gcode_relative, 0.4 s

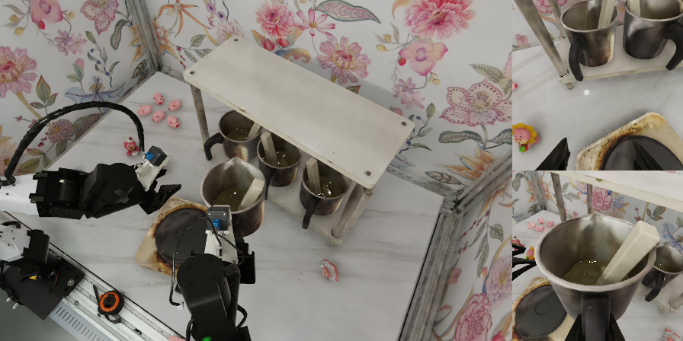R 230 -142 322, 82 42 -39, 48 -88 5, 18. L 303 93 196, 82 -17 -55, -25 -96 -8, 54. Camera 51 -301 880, 47 28 -84, 51 -86 0

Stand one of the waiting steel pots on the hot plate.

T1 G91 G1 X7.3 Y-24.5 Z37.4 A-0.9 B1.0 C-6.7 S0.0
T2 G91 G1 X18.9 Y-42.5 Z-9.3 A-0.6 B-2.1 C4.5 S54.2
